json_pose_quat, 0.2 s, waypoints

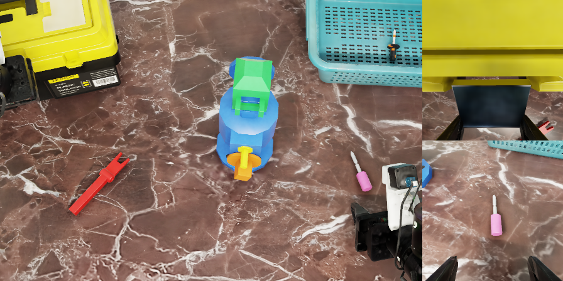R 246 -261 55, 75 14 -65, 18 -98 0, 75. L 410 324 146, 35 9 -93, 24 -97 0, 60. Camera 7 -2 857, 41 1 -91, 0 -100 -1
{"right": {"position": [0.246, -0.261, 0.055], "rotation": [0.040, -0.904, -0.082, -0.419], "gripper": 0.075}, "left": {"position": [0.410, 0.324, 0.146], "rotation": [0.023, -0.976, -0.118, -0.181], "gripper": 0.060}}

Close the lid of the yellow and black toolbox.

{"right": {"gripper": 0.076}, "left": {"position": [0.412, 0.324, 0.142], "rotation": [0.034, -0.958, -0.116, -0.259], "gripper": 0.054}}
